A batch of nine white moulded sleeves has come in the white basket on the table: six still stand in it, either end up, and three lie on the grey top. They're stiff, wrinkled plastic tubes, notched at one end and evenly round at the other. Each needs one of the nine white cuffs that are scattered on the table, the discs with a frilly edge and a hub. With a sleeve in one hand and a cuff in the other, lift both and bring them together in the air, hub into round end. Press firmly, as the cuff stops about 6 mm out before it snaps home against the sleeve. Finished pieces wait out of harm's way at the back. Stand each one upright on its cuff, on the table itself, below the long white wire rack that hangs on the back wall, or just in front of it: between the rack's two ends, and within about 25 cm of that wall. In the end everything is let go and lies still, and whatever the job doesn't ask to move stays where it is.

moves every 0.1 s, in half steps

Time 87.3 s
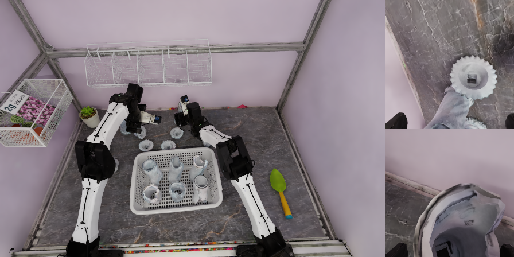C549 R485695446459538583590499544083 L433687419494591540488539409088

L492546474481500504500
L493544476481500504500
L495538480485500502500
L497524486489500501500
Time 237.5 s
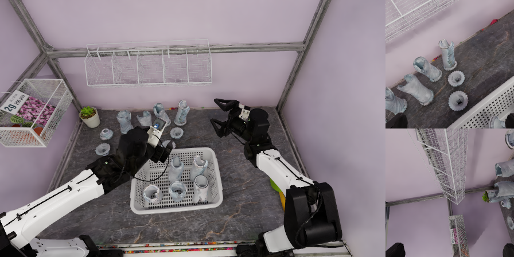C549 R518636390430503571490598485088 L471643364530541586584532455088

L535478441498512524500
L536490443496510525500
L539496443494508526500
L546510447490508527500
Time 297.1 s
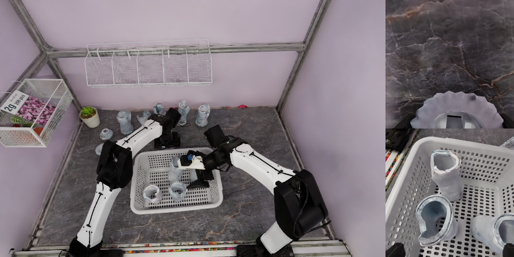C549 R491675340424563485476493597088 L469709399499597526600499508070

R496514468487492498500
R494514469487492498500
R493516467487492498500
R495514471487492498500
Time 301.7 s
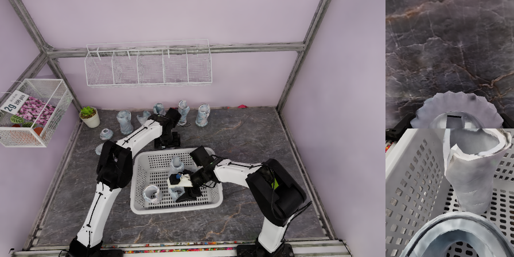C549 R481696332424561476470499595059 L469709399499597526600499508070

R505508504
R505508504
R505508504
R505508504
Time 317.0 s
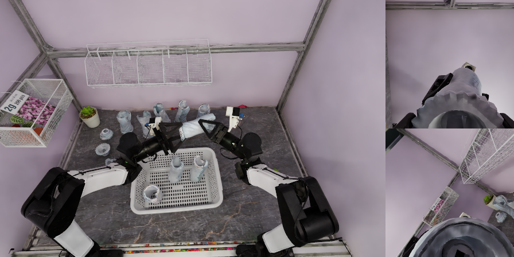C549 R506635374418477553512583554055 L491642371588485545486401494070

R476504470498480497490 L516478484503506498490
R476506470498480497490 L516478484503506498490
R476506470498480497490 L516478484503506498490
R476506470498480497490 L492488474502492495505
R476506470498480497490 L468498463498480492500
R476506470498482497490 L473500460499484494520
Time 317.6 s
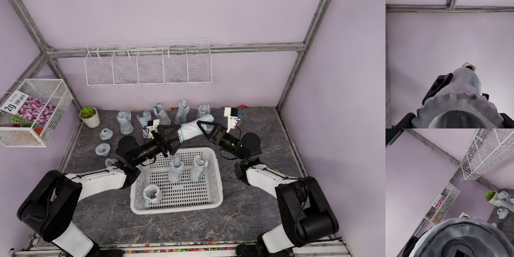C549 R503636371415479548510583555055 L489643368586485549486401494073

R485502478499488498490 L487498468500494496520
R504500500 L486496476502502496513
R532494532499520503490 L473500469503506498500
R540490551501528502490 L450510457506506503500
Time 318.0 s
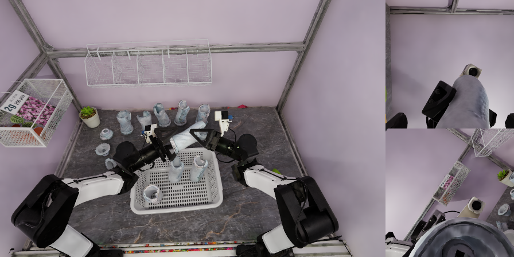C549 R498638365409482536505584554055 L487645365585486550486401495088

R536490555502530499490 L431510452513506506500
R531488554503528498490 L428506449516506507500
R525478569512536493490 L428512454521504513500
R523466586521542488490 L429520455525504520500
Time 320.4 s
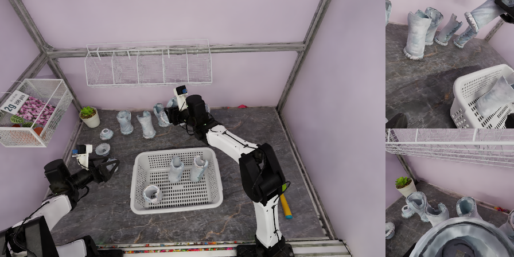C549 R474653410436531571577521560055 L418674358561524576576454453088

R489578529501498444490 L448542481515496551500
R492582523499492445490 L448550486509500552500
R495584519499490445490 L450554489503504554500
R495586516499486445490 L448560497496506553500
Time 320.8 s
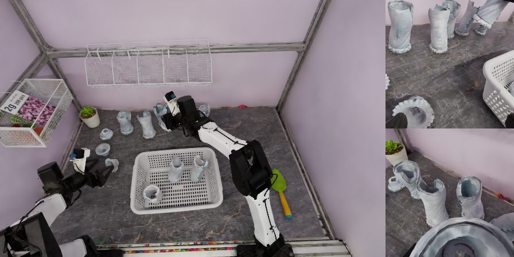C549 R470666411439548563574506567055 L409680358552534578586479453088

R493588511497484446490 L448566502493508552500
R489582513498486453490 L450564505490508547500
R488576519500488456490 L451560507491506544500
R499552519502494467490 L469542502492504530500
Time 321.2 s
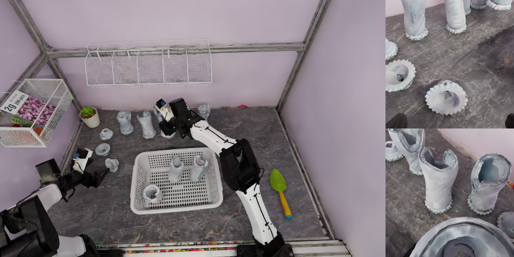C549 R464679411442562554566496575055 L401688361543548576587499451088

R498538529505500476490 L482528496494502517500
R500528537507504484490 L492520493494502506500
R500518544510506490490 L495516496
R499520542510508490490 L499512494495500496500
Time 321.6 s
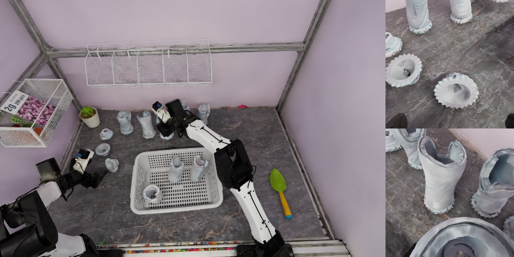C549 R461684413443564551563494577055 L399691362541552575587504450088

R502518536508510491490 L501506493497500495500
R502514536509510492490 L502504492497500495500
R504510535509510492490 L503502494497500495500
R507510537509510492490 L505502493496500493500
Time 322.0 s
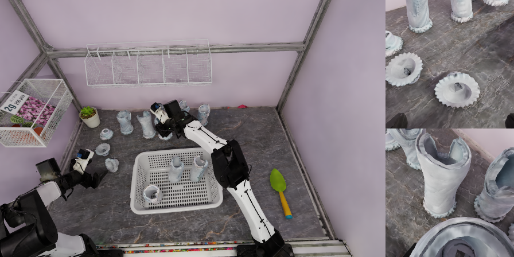C549 R459686414443564551562494578055 L398691361541553575587504450088

R511506535509512492490 L505502493496500493500
R512506533509512492490 L503502494497500495500
R510506534509510492490 L504500495
R510504534509510492490 L505498497
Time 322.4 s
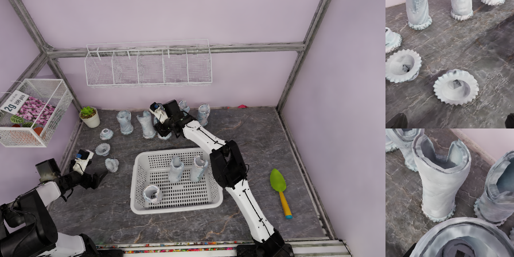C549 R458687416442564551562494578055 L398692361541553574587502451088

R512504530509510492490 L506498499
R517504525509512492490 L504498500
R517502525509512492490 L504498500
R517502525509512492490
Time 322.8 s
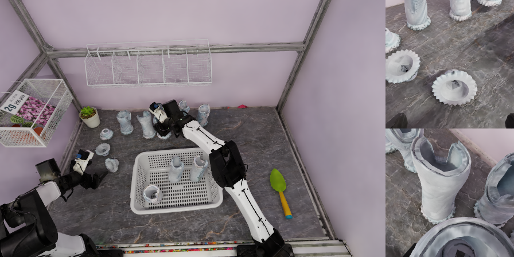C549 R457687416442564551562494578055 L399692361541553574587502450088

R517502525509512492490
R517502525509510492490
R515500522508508493490
R510496517507506496490
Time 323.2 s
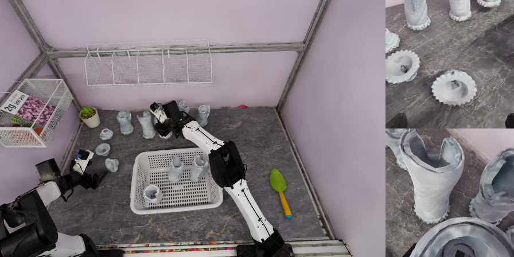C549 R458689418446564554564491576055 L399692361542553574587501450088

R507492512505504497490
R505492509
R503494505
hold
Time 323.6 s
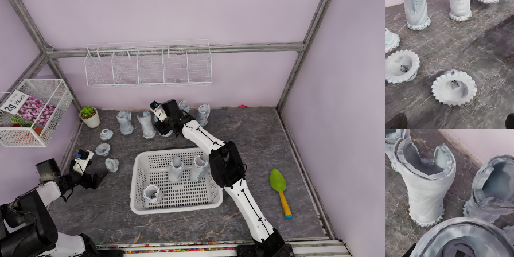C549 R459687419447563557565488575055 L399692361542553574587501450088

R500506496
R500506496
R501506497
R501506497
R501506497
R501506497
R501506497
R501506497
R500512500498500501490 L497500511505500502500
R500520504499500503490 L494500522509498504500
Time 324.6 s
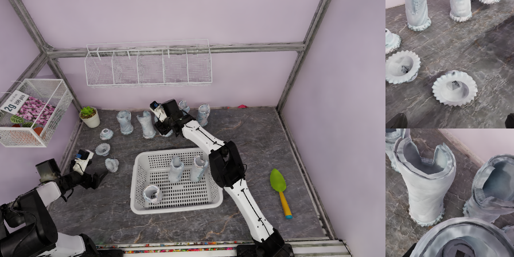C549 R459687419447563556565488575055 L398692361541552575587503451088

R498530504 L499516535511498503500
R497536502 L506536543510498501500
R496536500 L515556542504500500500
R496528500 L513556539503498501500
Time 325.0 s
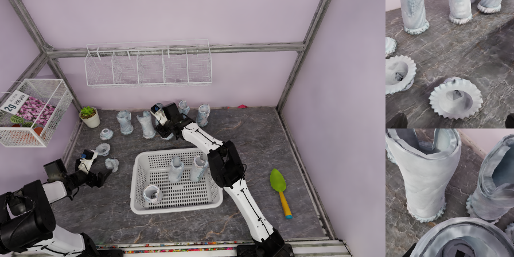C549 R459693419448565555565488575055 L401697366543549576586503449088

R495514503 L503536533
R493502504503500505490 L501528530502494503500
R496502500 L501526527499494503500
R496504500 L504528523497496502500
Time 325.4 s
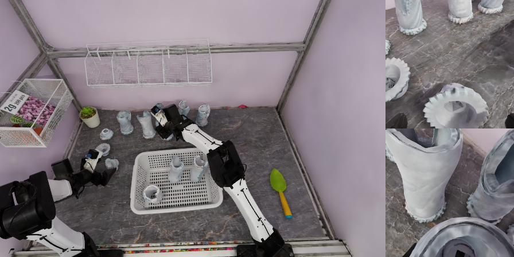C549 R459694419447564556565488575055 L403701369544548576586503449088

R497504502 L502530520495496503500
R497504499 L499526519497496502500
R497504499 L497524520498496504500
R497504499 L498522522
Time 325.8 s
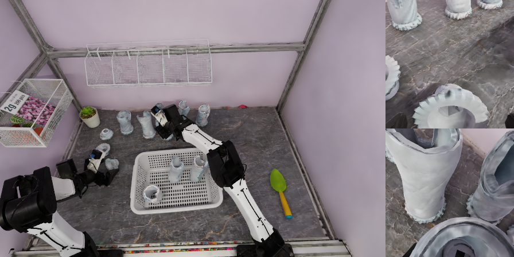C549 R459694419447563556565488575055 L405704370544549575586501448088

R497504499 L495516519498496504500
R499504498 L495514516
R501504497 L497516515497496502500
R501504497 L496516514
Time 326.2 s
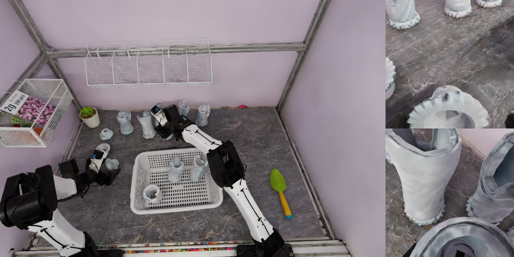C549 R459694420447563557566488575055 L406706371545549575586501448088

R500504496497498499526 L495514512
R500504496497498499526 L491510512
R500506496496498498523 L491510512
L491510512
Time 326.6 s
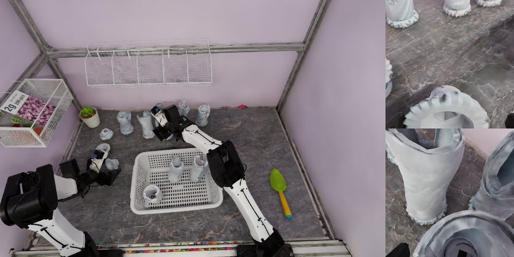C549 R458695419446563556565489575079 L406706371545550574586500448088

L491510512
L493506511
R501496502 L495502507
R499494503 L498500504
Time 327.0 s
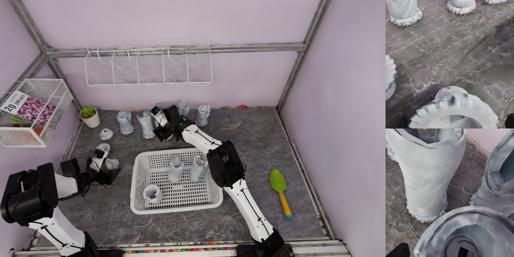C549 R459695419447564555565489575079 L405707372543551575586501450088

R499496503
hold
hold
hold
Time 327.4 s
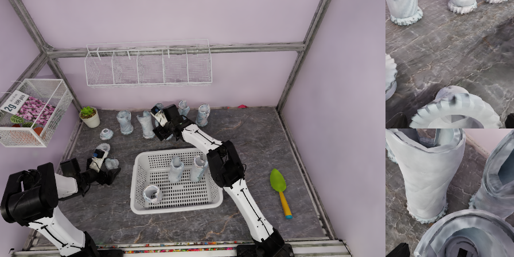C549 R458695419447564555565489575079 L405707372543551575587501450088

hold
hold
hold
R506486494503502501509 L500500500500502500460
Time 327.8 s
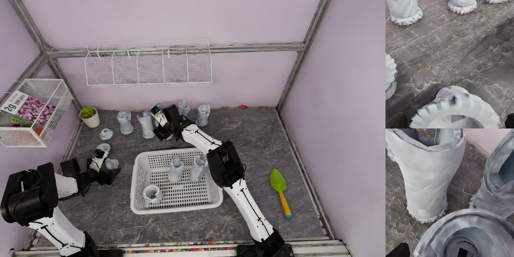C549 R459695419447564555565489575081 L405707372543551575587501450080

R512474489504502502509 L500500500500502500460
R530458472501504502506 L500500500500502500460
R544424459502506503500 L502502499500502500460
R544392459507508508500 L503502498500502500460
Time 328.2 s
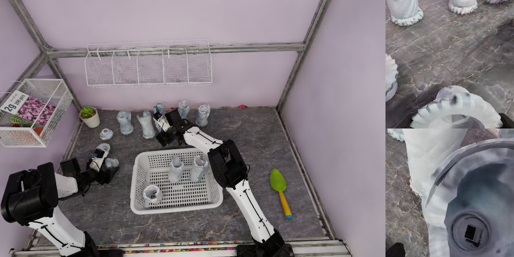C549 R463699412450570551565491576088 L405707372543551575587501450069

R543374462507516512500 L501500497500502500460
R545380458504524511500 L502500499
R544406457499528510500
R546420447492536507500
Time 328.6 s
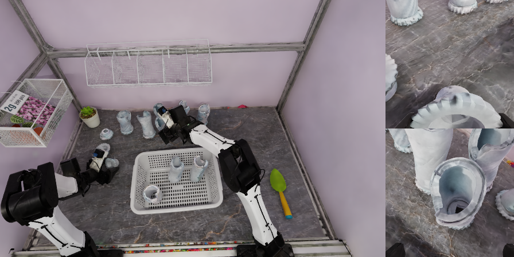C549 R470685407453568556572493569088 L405707372543551575586501450069

R547430437487540505500
R539440434487538505500
R540436429487540505500
R545434429487544505500
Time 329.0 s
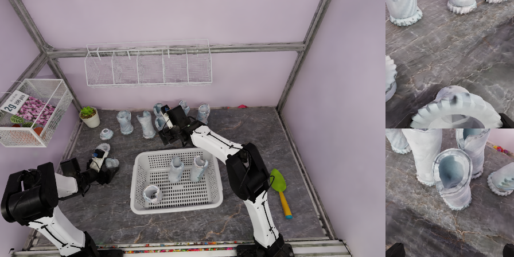C549 R474678398462571559583498556088 L405707372543551575586502449069

R545444438489540504500
R547446432492546502500
R550450426491550500500
R552454418493556499500
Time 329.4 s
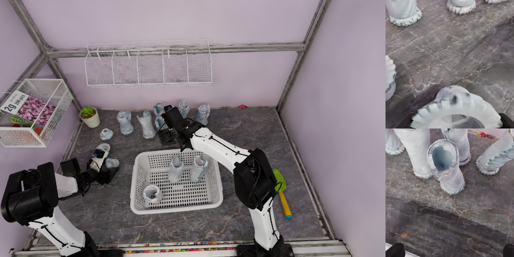C549 R477671389473574562592501540088 L405707372543551574586501449069

R552452413493560499500
R554458417497562499500
R554464421500564500500
R551470428503564501500
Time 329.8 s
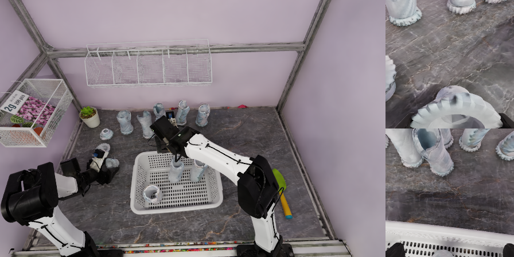C549 R480669376490577564599500516088 L405707372543551574586501449069

R546470430507564501500
R541472435511564503500
R538482437513564502500
R533506440512564500500
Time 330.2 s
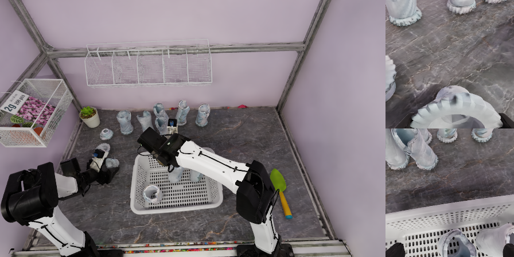C549 R481666365505575566599503490088 L405707372543551574586501449069

R528526448510560497500
R528528461508548493500
R528522468508538493500
R526512476509532492500
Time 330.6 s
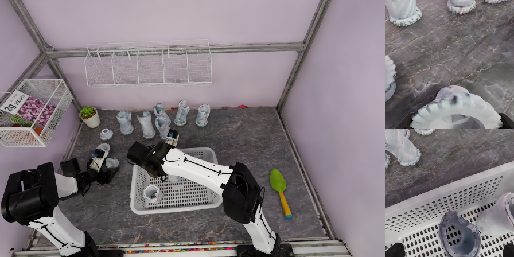C549 R480672359518574564595503470088 L405707372543551574586501449069

R519506477510526494500
R516506479509522492500
R519506480508518491500
R515500487507512492500
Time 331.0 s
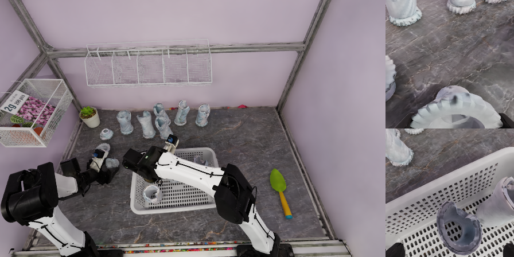C549 R479675356524573564592504462088 L405707372543551574586501449069

R513498490506508490500
R509498492506504490500
R506498494505502488500
R510498494505500488500
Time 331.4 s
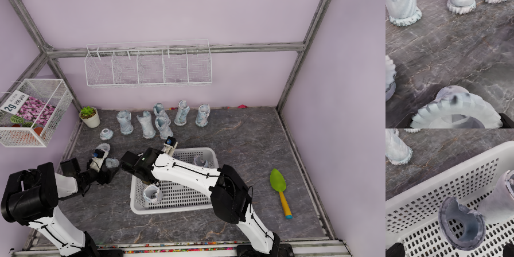C549 R478677356525573564592504460088 L405707372543551574586501449069

R513494495505500488500
R519490496506502490500
R519490496506502490500
R519490496506502490500
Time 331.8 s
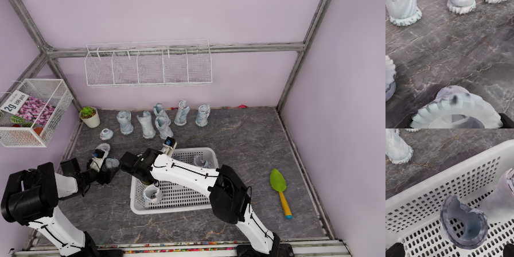C549 R477677356525573564592504460088 L405707372543551574586501449069

R519490496506500490500
R517492497504500491500
R512494498503500494500
R511496499
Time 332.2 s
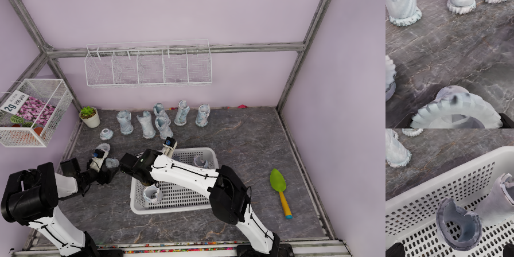C549 R479676355527571565592501460088 L405707372543551574586501449069

R508498498
R503498498
hold
R500496500
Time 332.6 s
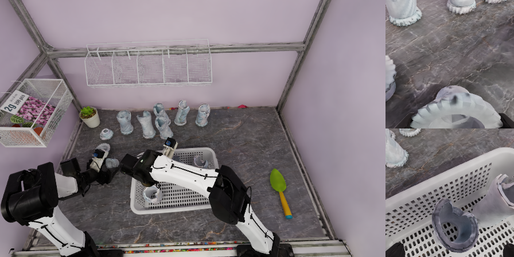C549 R480676355529570565592500460088 L405707372543551574586501449069

R500496500
R500494500
R497492499
R498492501
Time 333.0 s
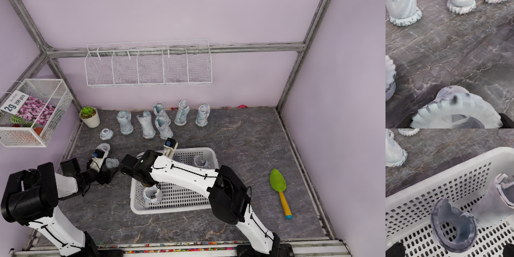C549 R480677355529570565592499460088 L405707372543551574586501449069

R498492501
R496494500
hold
R496502500
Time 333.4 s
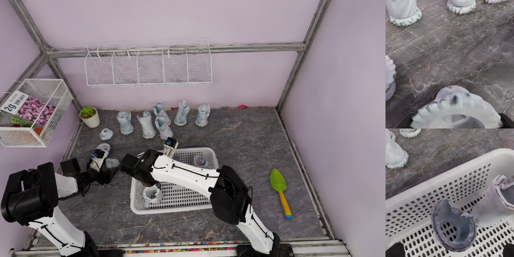C549 R480676355528570565592500460088 L405707372543551574586501449069

hold
R493508504
R489512509500500504500
R489530513501500506500
R493546516
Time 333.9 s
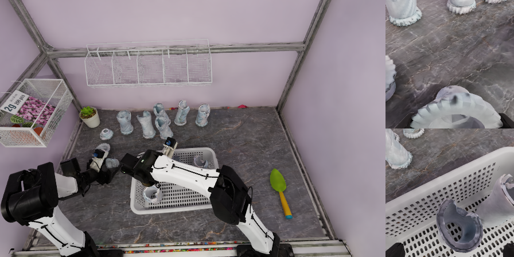C549 R479677356527570566592503460088 L405707372543551574586501449069

R501560518
R501560518
R503560521
R507560524
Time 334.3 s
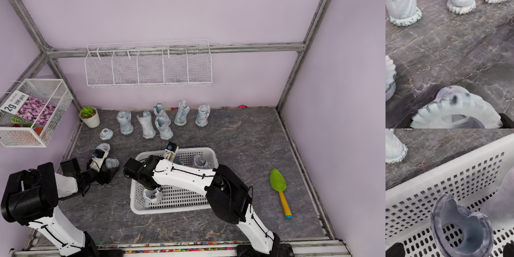C549 R479685357527570566592503460088 L405707372543551574586501449069

R504544519
R502540520498498501500
R501536518
R504538516
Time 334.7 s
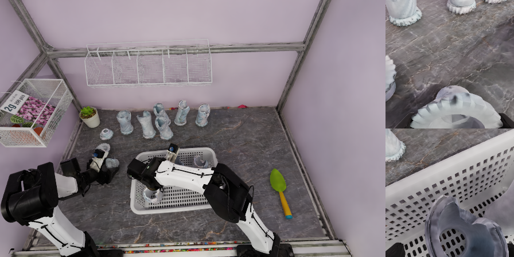C549 R480690359526570567592504461088 L405707372543551574586501449069

R509538516
R508534514496500498500
R510536513495500496500
R509536511495500496500
